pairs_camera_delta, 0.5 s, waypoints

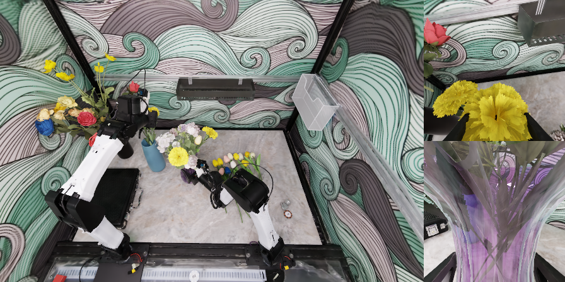R -114 121 901, -73 -54 41, 68 -56 48, 80. L -273 -120 783, 4 -37 93, 99 14 2, 56. Camera 886, 0 -66 -75

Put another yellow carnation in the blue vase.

R: position x=+0 y=+0 z=+0 grip=-20 | L: position x=-8 y=+20 z=+11 rotation rx=-1.3 ry=+0.4 rz=-1.5 grip=-1
